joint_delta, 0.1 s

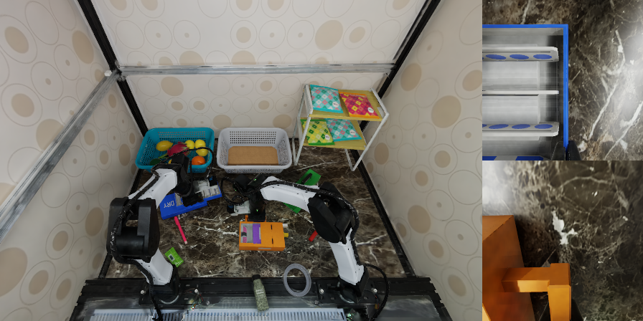R joints 50 123 92 -59 1 -40, 267 0 30, 0 -1 -100, 100 -2 0, 11. L joints -3 95 66 -53 21 67, 318 228 89, 11 -36 -93, -95 -32 1, 3. Camera -122 65 875, 64 0 -77, 0 -100 0

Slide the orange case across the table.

R499501499504498504489 L500500500500500500497
